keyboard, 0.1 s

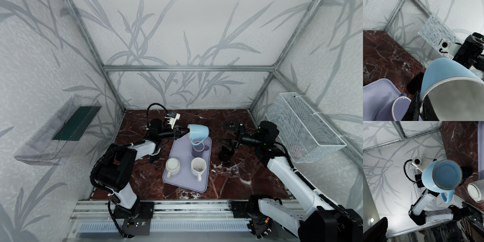R 197 506 338, -94 9 33, 0 96 -26, 94. L 38 579 410, 98 4 19, 17 -65 -74, 5. Camera 799, 0 77 64, 100 0 0

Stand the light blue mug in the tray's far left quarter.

R> d4 f2 s6 e2 l1 x40 L> a3 f6 w3 k1 q2 j3 x5
